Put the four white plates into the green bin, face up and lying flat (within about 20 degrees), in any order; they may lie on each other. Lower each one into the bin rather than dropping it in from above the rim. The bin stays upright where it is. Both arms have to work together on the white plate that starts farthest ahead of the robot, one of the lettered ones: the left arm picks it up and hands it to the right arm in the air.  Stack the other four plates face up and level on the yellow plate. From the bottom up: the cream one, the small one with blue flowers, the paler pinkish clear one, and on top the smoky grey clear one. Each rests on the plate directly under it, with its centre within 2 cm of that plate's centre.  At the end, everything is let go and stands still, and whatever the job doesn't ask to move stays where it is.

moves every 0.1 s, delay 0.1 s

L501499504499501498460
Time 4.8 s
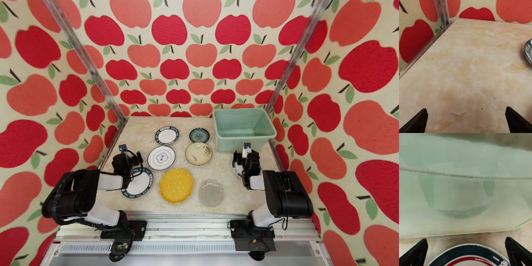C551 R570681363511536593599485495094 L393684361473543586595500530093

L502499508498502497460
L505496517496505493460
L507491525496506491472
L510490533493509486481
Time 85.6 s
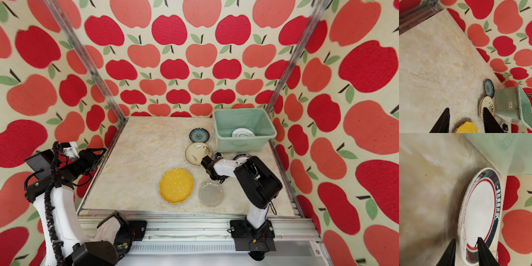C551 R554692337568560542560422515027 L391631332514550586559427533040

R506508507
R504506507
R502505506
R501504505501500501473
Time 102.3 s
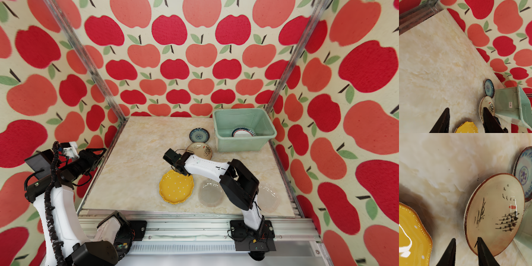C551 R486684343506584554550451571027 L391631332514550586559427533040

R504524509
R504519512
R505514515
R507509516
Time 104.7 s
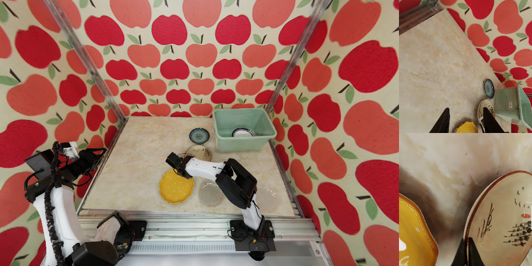C551 R487691340507587549543453577006 L391631332514550586559427533040

R493465505508502505496
R493465506508502505496
R493465506508502505496
R493467508508502506496
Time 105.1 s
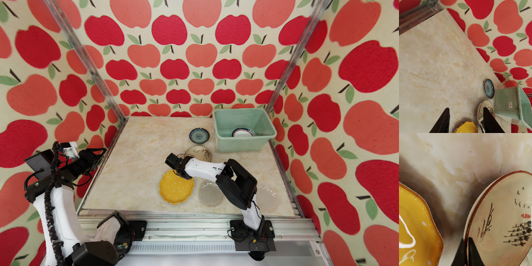C551 R487690340507587549544453577006 L391631332514550586559427533040

R493472508508502505496
R496483507506501502496
R499495504504501500496
R501503501
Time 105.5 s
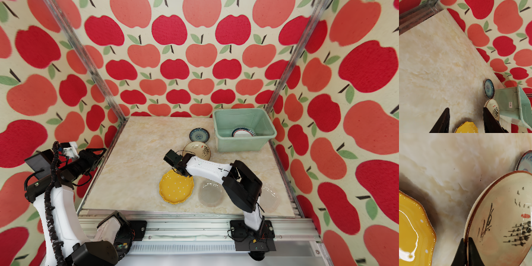C551 R485682342503584554548451573006 L391631332514550586559427533040

R501504500
R501505500
R501505500
R501505500
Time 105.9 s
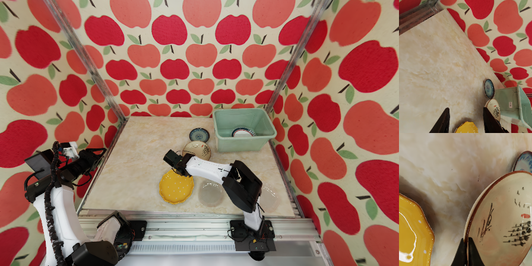C551 R485681342504583555548450572006 L391631332514550586559427533040

R501505500
R501505499
R501505499
R501504499
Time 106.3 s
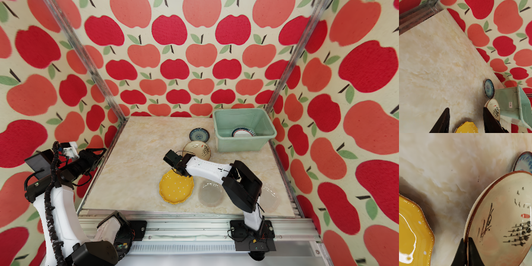C551 R485682342503583555548450572006 L391631332514550586559427533040

R501504500
R501503500
R501503500
R500502500
R500502500
R498500496
R496498492499498499496
R492494484
R489490477500497499496
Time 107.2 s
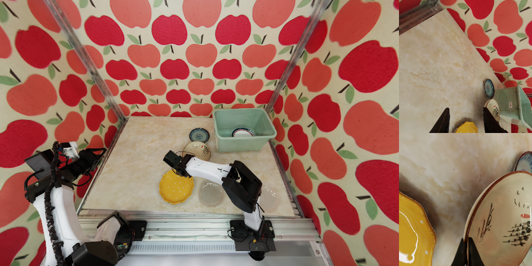C551 R484682340503583555546450573006 L391631332514550586559427533040

R486484469500496500496
R483479465500496501496
R483476463501497502496
R482472463501497503496
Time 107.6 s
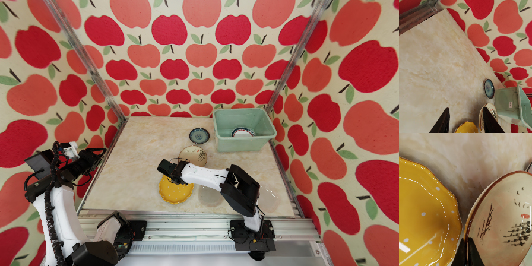C551 R479682329502584554539450577006 L391631332514550586559427533040

R482472463502498503496
R483473463501498504496
R484476462501498503496
R486480462501498503496
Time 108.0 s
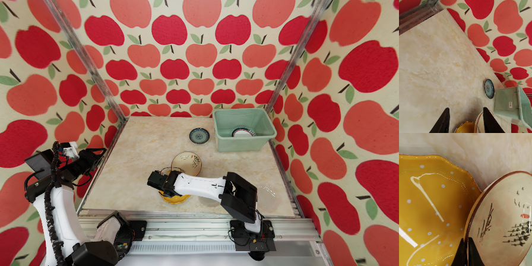C551 R472680316497584554535450580006 L391631332514550586559427533040

R487485462500498502496
R487491463500498501496
R488500467499498500496
R490508473499499499496
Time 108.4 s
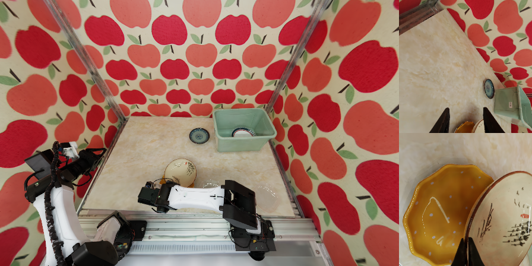C551 R466678303491584553532452582006 L391631332514550586559427533040

R494514480499500497496
R496514486499500497496
R496511489
R495507490
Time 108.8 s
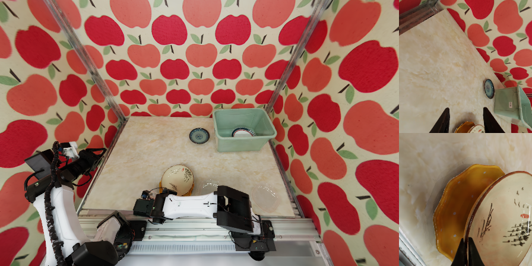C551 R464683297493585552529452583006 L391631332514550586559427533040

R496505491500500499496
R498506493
R499506496
R499506497
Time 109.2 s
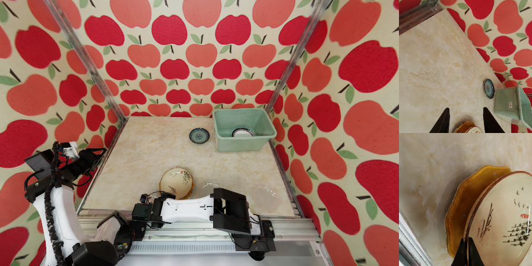C551 R462685295492585552528452583006 L391631332514550586559427533040

R500506497
R502507497
R503507498
R504505499
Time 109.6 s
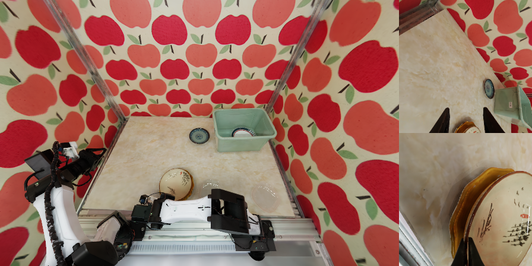C551 R461687295491585552529452583006 L391631332514550586559427533040

R505505499
R507505499500500496496
R507505499500500496496
R507505499500500496496
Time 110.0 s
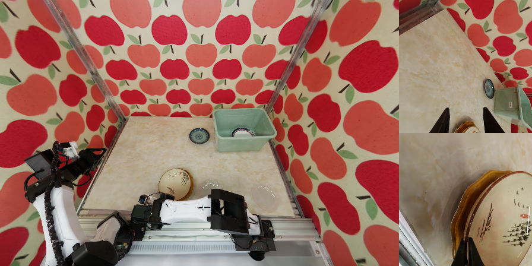C551 R461687295490585552530453583006 L391631332514550586559427533040

R508505499500500496496
R508505499500500496496
R507504499500500496496
R505502499
R503500500
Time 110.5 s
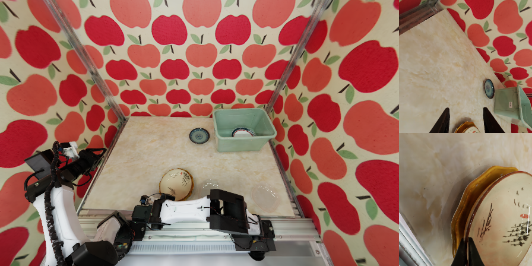C551 R462688294492585552528452583006 L391631332514550586559427533040

hold
R500498501
R499498500
R499498501
